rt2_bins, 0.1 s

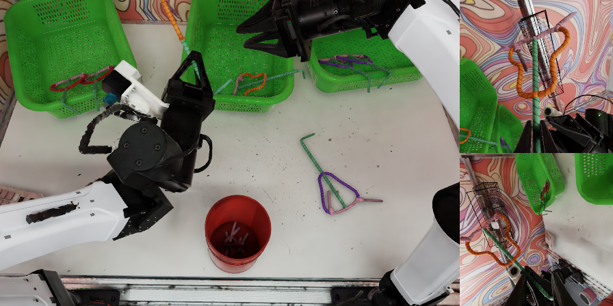R 384 -31 315, 15 87 -47, -21 -44 -87, 26. L 335 54 309, 97 -15 20, -24 -32 92, 7. Camera -16 15 690, 45 -3 -89, -1 -100 3

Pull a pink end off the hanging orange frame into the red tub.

0 129 126 132 131 124 129 181 125 125 129 126 128 123 242
